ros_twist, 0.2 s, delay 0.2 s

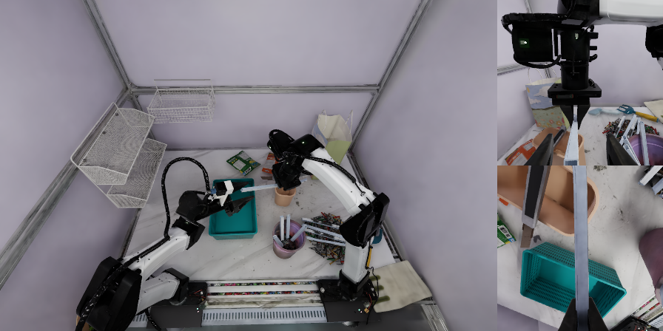R 317 -75 233, 16 12 -98, -91 -37 -19, 9. L 244 50 310, 31 -94 16, -92 -34 -19, 45. Camera -127 53 877, 65 -1 -76, -2 -100 0

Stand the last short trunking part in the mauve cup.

right_twist: {linear: {x: 0.003, y: 0.000, z: 0.000}, angular: {x: 0.00, y: 0.00, z: 0.00}}
right_gripper: {position: 0.007}
left_twist: {linear: {x: -0.002, y: 0.001, z: -0.001}, angular: {x: 0.00, y: 0.00, z: 0.00}}
left_gripper: {position: 0.046}
